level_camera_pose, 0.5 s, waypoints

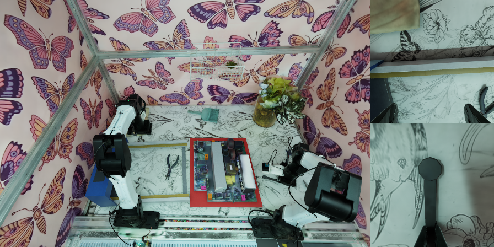R 438 871 337, -9 100 4, 35 0 94, 11. L -253 753 552, 0 99 13, 100 0 -2, 74. Camera 885, -3 77 63, 100 4 0
R609718334491600504535500594011 L437688388500599513600500498074

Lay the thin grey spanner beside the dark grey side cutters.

R611708338491600503547501588000 L437688388500599514600500498074
